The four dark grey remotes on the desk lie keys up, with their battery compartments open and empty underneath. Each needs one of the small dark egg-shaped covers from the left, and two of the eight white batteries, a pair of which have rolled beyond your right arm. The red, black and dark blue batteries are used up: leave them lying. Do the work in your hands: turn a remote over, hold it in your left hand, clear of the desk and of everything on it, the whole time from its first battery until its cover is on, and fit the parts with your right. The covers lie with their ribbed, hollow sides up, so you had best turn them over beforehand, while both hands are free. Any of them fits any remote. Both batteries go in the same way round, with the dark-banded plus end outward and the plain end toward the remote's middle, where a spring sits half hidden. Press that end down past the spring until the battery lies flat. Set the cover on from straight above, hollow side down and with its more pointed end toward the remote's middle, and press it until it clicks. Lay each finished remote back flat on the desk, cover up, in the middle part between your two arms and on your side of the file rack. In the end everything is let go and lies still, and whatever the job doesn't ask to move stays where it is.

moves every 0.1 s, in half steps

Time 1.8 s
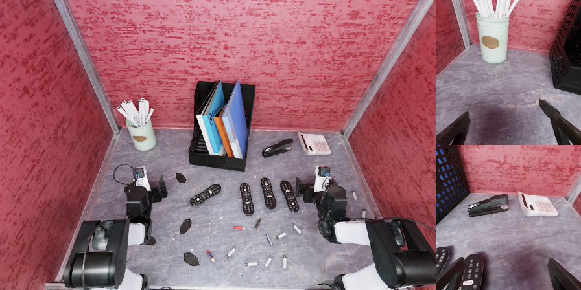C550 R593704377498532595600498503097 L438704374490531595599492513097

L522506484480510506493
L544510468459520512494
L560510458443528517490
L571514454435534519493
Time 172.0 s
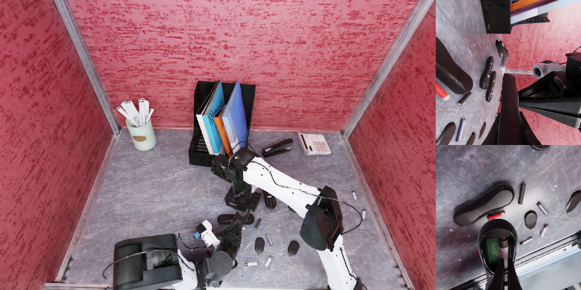C550 R526699336512598483588482457003 L522700330545512589505401511020

R494536499491500496500 L498526498499504506490
R495536497491500496500 L498528498499504506490
R494536499491500496500 L498528498499504506490
R492538498489500496500 L498526498498504508490
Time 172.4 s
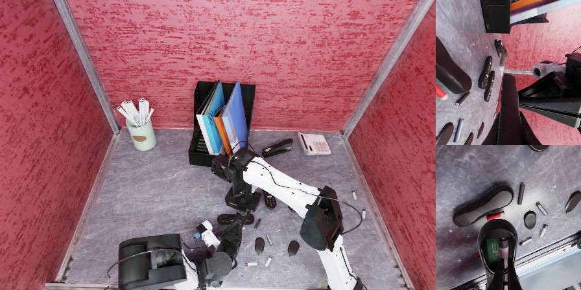C550 R526700336513598483588481457003 L522701330545511589503401511020

R493538496488500497500 L497526495496504509490
R492532498490500498500 L497520495496504509490
R492524498494500501500 L497514495498504508490
R492524498494500501500 L497514497499504506490
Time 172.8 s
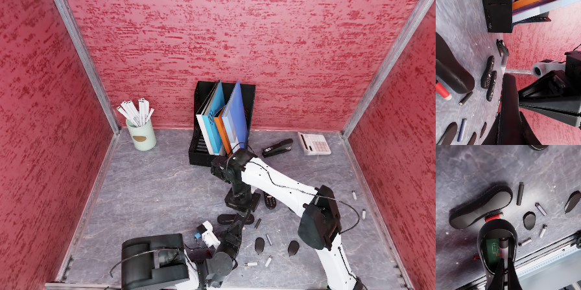C550 R527701336514597482588479458003 L523702330545512588504401511020

R490524500494500501500 L497514497499504506490
R490524500494500501500 L497512497499502506490
R491520502 L497510497
R493514503 L498504500
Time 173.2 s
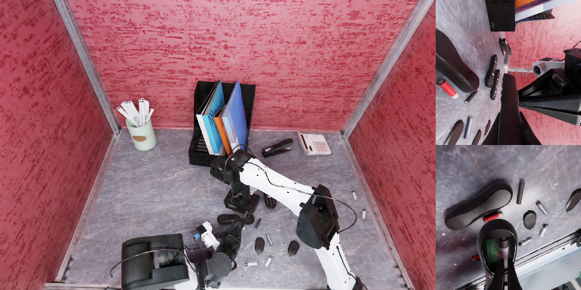C550 R526703335515597479588477458003 L522704329547514587507401512020

R493510505
R493510505
R493510505
R493508505
R493510505
R493508505
R493510505
R493508505
R493508505
R493508505
R492500507 L500502502
R494490507 L500504502
R496460509506500511500
R500434510511500523500
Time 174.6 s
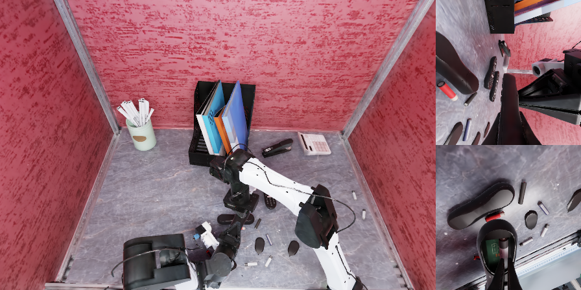C550 R525702336514597479588478458003 L522703330545512588505401511020

R502430509516502532500 L504504499
R503428507522504540500 L504508499
R495440493516480538500 L473520533496490509490
R488450481511454533500 L439532567493476515490
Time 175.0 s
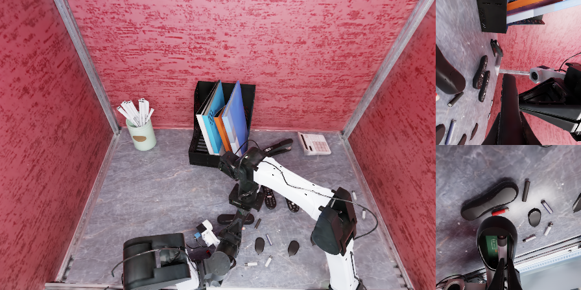C550 R526697336500599486591494458003 L521699332543507590497400509020

R482456472508434528500 L406538595492464519490
R487458454503424523500 L391542599490458520490
R486452450505420524500 L388544586490460520490
R486448452508418528500 L388544576487462522490
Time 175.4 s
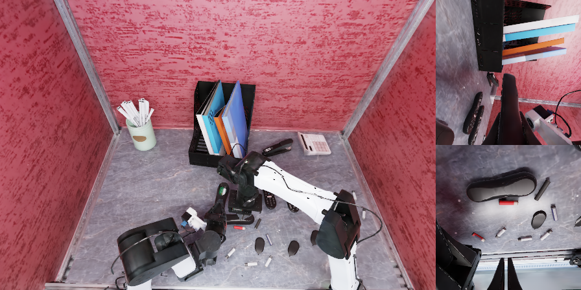C550 R524697331496599483600502490003 L505698350520505598493400507020

R487454454510416529500 L381546569486460519490
R489462457510416529500 L376548564483460521490
R488472461510416529500 L372550554481460521490
R487480465512416531500 L369550548480460518490
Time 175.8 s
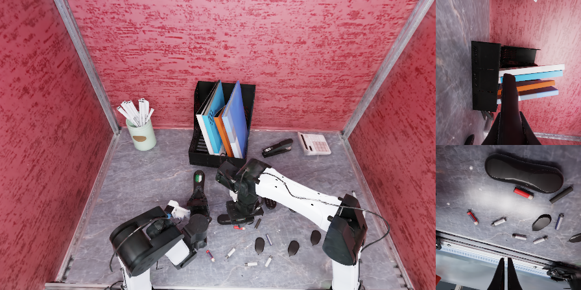C550 R522697326494598481597510524003 L487698361498505600491400505020

R486486470512416531506 L367550539480460518490
R485488476513416534506 L365550530478462516490
R483482484515416536505 L379550519476466515490
R486478489515416536500 L398550509477472513490
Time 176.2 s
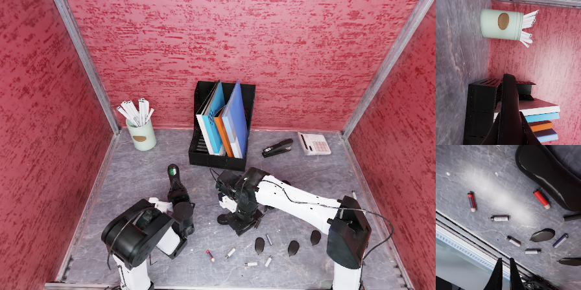C550 R522703321492597479576520562008 L463697369471505596490401502020

R484478488514416538500 L429550499475482513490
R484484486514416538500 L446550497475488513490
R485492485514416538505 L462552494475492511490
R483494484516416538505 L473552492475496511490
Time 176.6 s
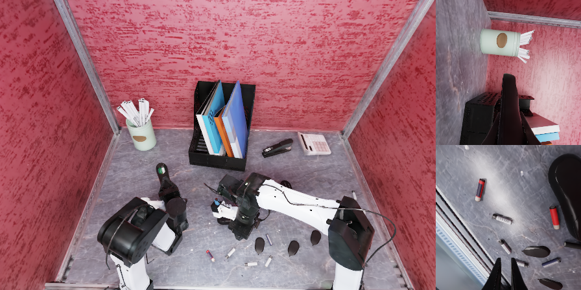C550 R522708320489597477545526586012 L455697370463505593490401501020

R481494486518416541506 L486552491475500511490
R478492487518416541500 L490552490475500511490
R476492489520416541500 L494552491475502511490
R475492491519416543500 L494552491475502511490
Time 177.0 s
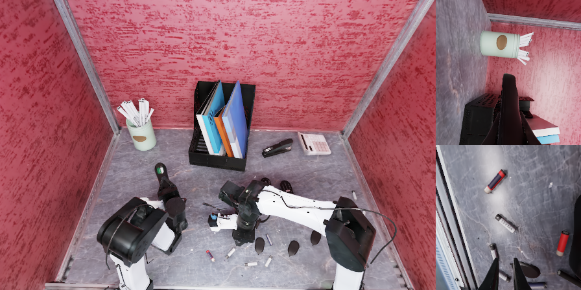C550 R522714318486596476507525597016 L454697370462505592490401501020

R476494489519416543505 L494552491475502511490
R475494491519416543505 L494552491475502511490
R475494493519416543505 L494552491475502511490
R475494493519416543500 L496550489475502511490
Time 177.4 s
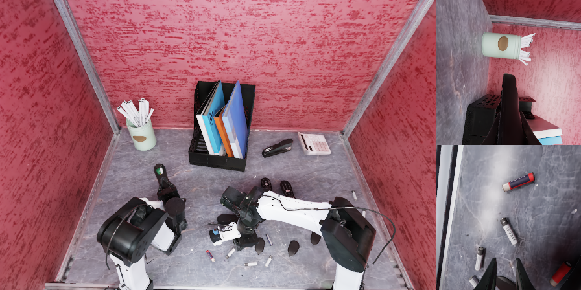C550 R521720316482595475467518593022 L453699370462507592491400503020

R477492493518426539500 L498544491478502510490
R477492493517436534500 L499534494482502508490
R479486493512450529500 L499522496489500504490
R481484494511458527500 L498512498493500503490
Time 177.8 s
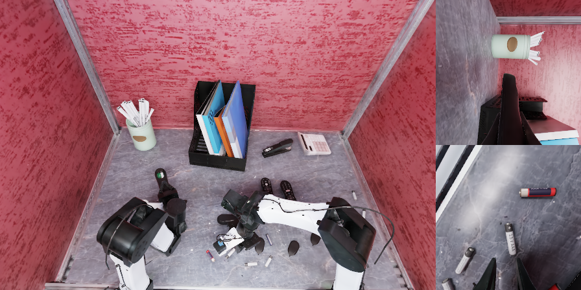C550 R520723316478594475441507580023 L453703369463513592495401512020

R483480492506470520500 L498504498
R485478493504478517500
R487474493501484513500
R490474492500490510500 L500494500
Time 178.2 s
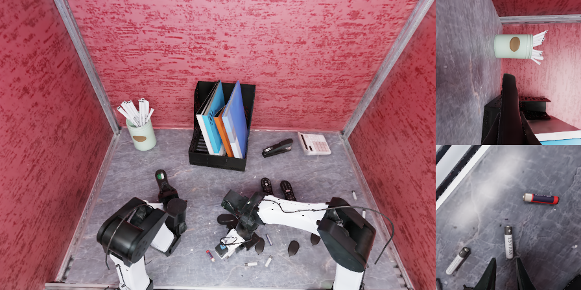C550 R519724316476594475433503575023 L453705369463514592496401514020

R491474492500492508500 L500494500
R491474492498494508500 L500494500
R491476492498496508500 L500494500
R493476494501498506500 L500494500
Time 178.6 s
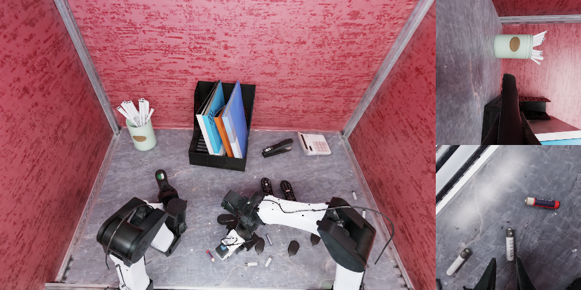C550 R519723315475593474431502573023 L453705369463514592496401514020

R494478499 L500494500
R496482501 L500494500
R498492502 L500494500
L500496500
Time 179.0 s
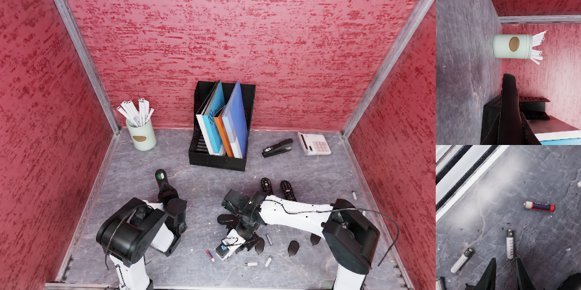C550 R518721315473593474431500572023 L453704369463514592495401513020

hold
hold
hold
hold
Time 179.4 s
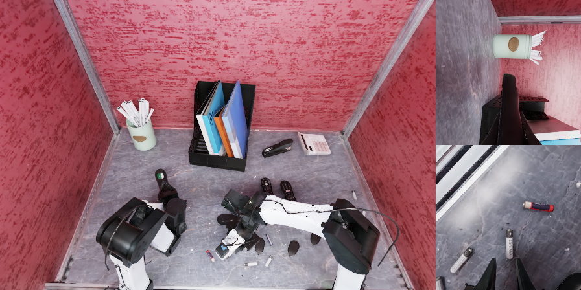C550 R518721315473593474431500572023 L453704369463514592495401513020

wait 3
R499524504500496500500
R496548507500492500500
R497556505500494500500
R502560502
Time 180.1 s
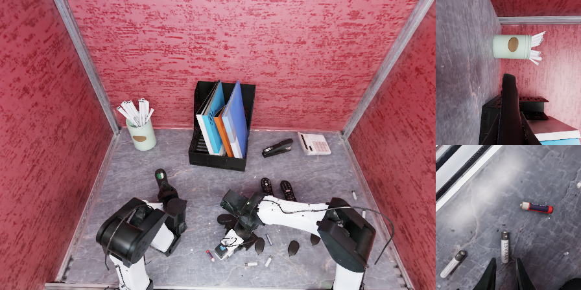C550 R517724316472593475430499571023 L453704369462513592495401512020

R506546499
R509536498
R509532498
R511532494497498495500
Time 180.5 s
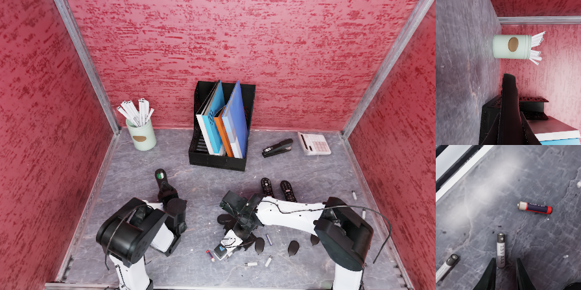C550 R516725316471593476429497571023 L453704369462513592495401512020

R514532493495498493500
R516530493495498493500
R516530493495498493500
R514526493495498495477
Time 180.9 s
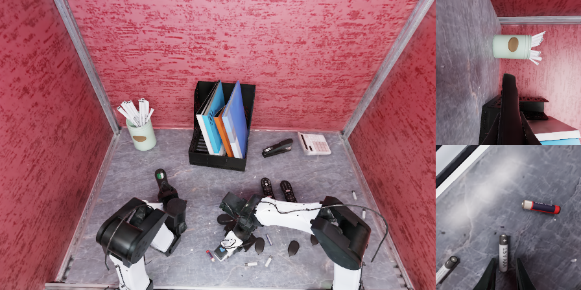C550 R517728316473593474429499570016 L453704369462513592495401512020

R509514496497500497477
R502504500500500500491
R502504500500500500492
R502504498500500498492
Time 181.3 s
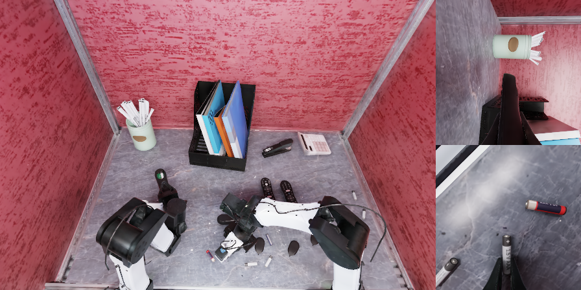C550 R517729315473593473428499570009 L453704369462513592495401512020

R504494499
R504482499
R504462501
R504444499
R503430505495522493492
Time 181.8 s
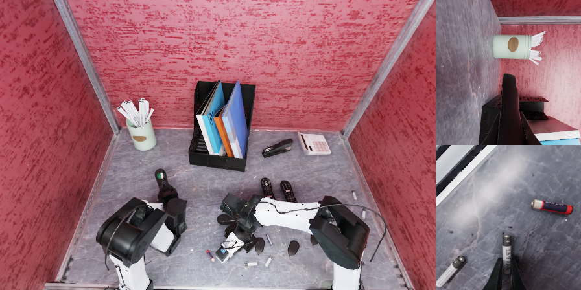C550 R518727314476593471429503570009 L453704369462513592495401512020

R497422512494544489492
R497420514492562482492
R499422514490574478492
R501426515489578475492
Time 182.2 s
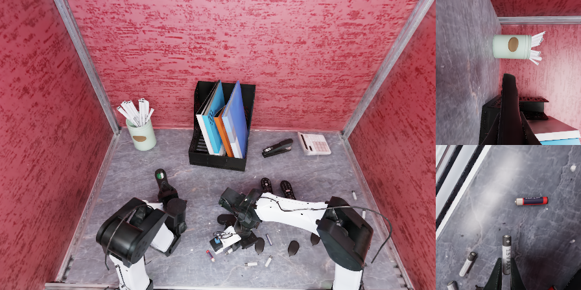C550 R518720315477593472449513585009 L453704369462513592495401512020

R505426513489582475492
R505424515491584476492
R505424515491584476492
R504422517493584476492 L546500494500514500490
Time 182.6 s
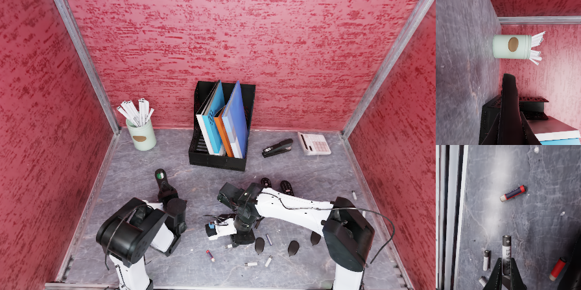C550 R518714317480594474486524596009 L453704369463513592495401512020

R506424518493584476492 L593500487500528500490
R509426516493584476492 L630500477500540500490
R509426516495586476492 L637500470500544500490
R511428517495586476492 L629500460500542500490
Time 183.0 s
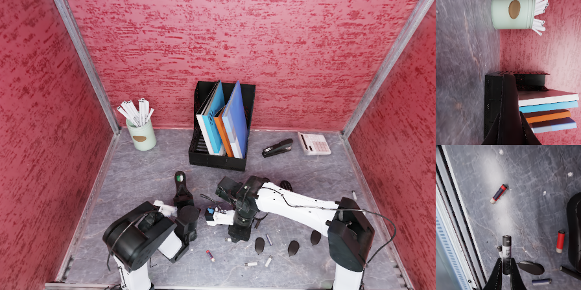C550 R518707318483596476525528593009 L473704364483513598498401513020

R511428517495586476492 L627500453500542500490
R511438517497586477492 L626500445500542500490
R511448515497586477492 L624500438500542498490
R513452517497588477492 L617500431500542498490
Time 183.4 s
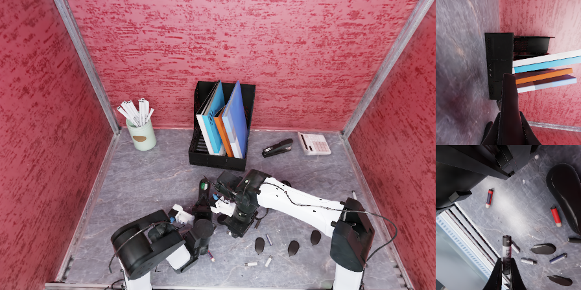C550 R519701319486596478561526575009 L494704355507513599501401513020

R512448519497588477492 L614498424500542498490
R508444530500588480492 L612496416500544498490
R511448533499588477492 L607498410500544498490
R518458539497588477492 L587498418500538498490
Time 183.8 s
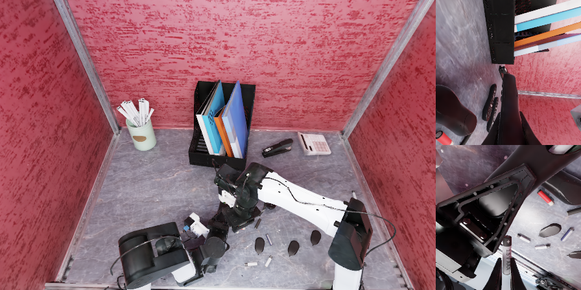C550 R519695322488597480587520544009 L511704341530513594504401513020

R519466543497588477492 L571498427500532498490
R514472550502588480492 L555498444500526500490
R509478555506586483492 L545498454500522500490
R506484559508586483492 L534500466500518500490
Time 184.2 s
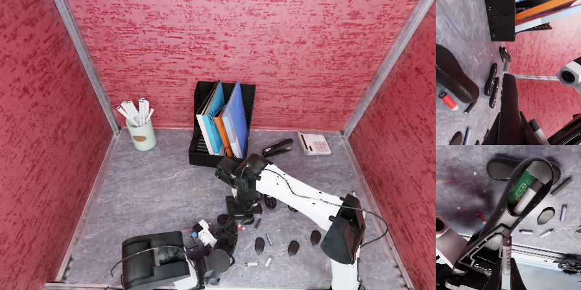C550 R520693327491598481599510506009 L519704332542513590505401512020

R513490556508588483492 L525498477500512500490
R517494555506588481492 L517498489500508500490
R520492551506588481492 L512498492
R514496542507564485492 L509498496
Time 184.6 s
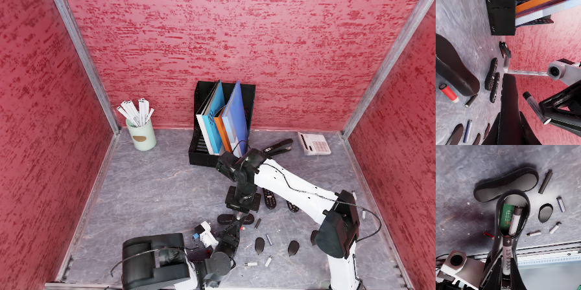C550 R521695333493598484595502468009 L521704330544513589506401512020

R512502529508542490492 L509498496
R510502519508524493492 L509498496
R509504516507514495492 L509498496
R509500514507510495492 L509498498
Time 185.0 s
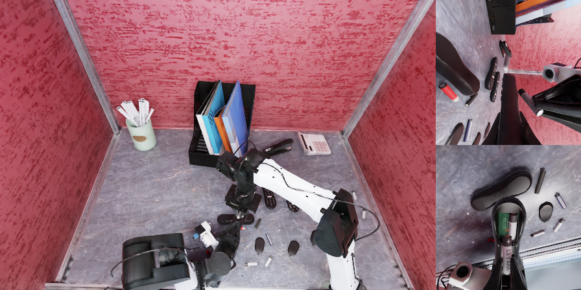C550 R522696334494598484591499458009 L521704330545513588506401512020

R509494516509508496492 L507498497
R509492516509506496492 L504498499
R509492514509506496492 L504498499
R509492514509506496492
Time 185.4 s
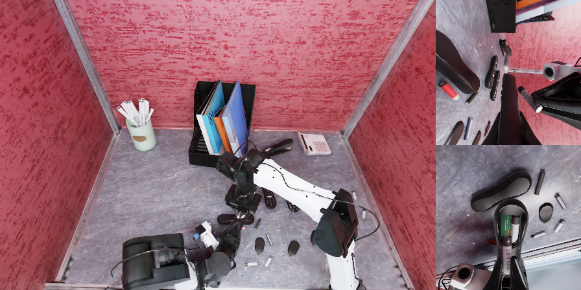C550 R522697335494599485590499457009 L522704330546514588506401512020

R508492512507504497492
R506492509506504499492
R503492507
R501492504
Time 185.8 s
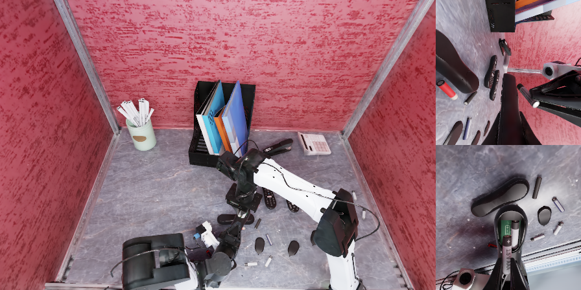C550 R523697336496599487589498455009 L522704330546513588506401512020

R500492500
R500492500
R500492498
R500492498
R500492498
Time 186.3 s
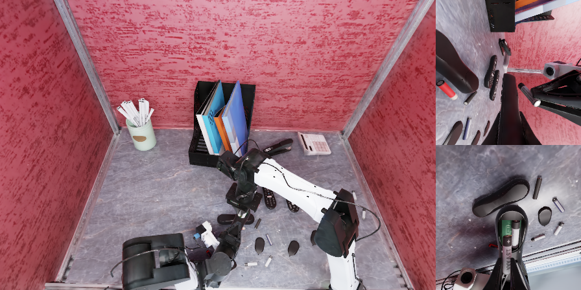C550 R523696336495599488589499455009 L522704330546513588506401512020

R500496498
hold
hold
hold
R503508503489498504492
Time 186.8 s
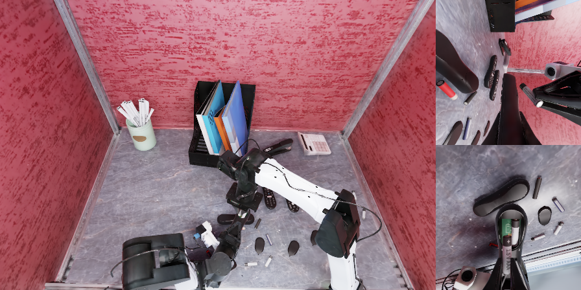C550 R523696336495599489589500455009 L522704330546513588506401512020

R505512507482498508492
R505516507475498511492
R502520502475496511492
R493526494480494506492
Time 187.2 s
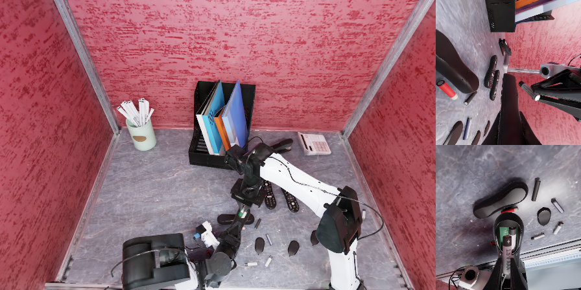C550 R525696339489598482588501452009 L522704330546513588506401512020

R488530491485492503492
R488528489489492502492
R491528492490494500492
R493528494492494500492
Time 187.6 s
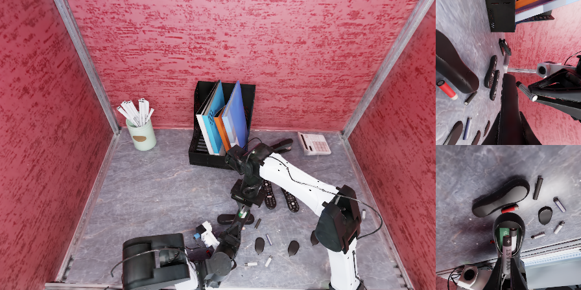C550 R525697339488597480588501453009 L522704330546513588506401512020

R493526496492496500492
R493526496492496498492
R493522496492496498492
R493522496492496498492
R493522496492496498492
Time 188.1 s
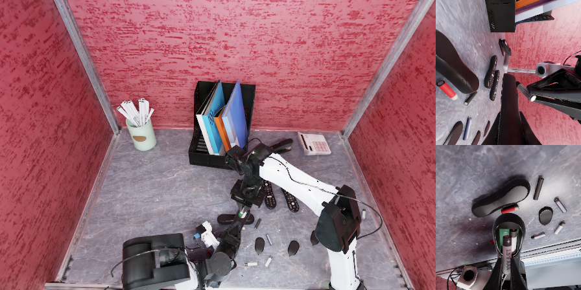C550 R525698339488597480589501454009 L522704330546513588506401512020

R493522496492496498492
R495518497494496499492
R497508497
hold
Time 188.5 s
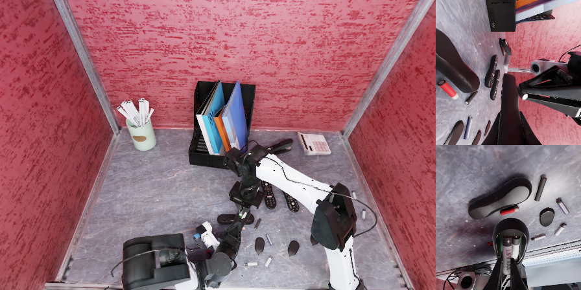C550 R524701338489597477589499455009 L522704330546513588506401512020

R498496498
R498496498
R498496498
hold
R497488497
R495480495
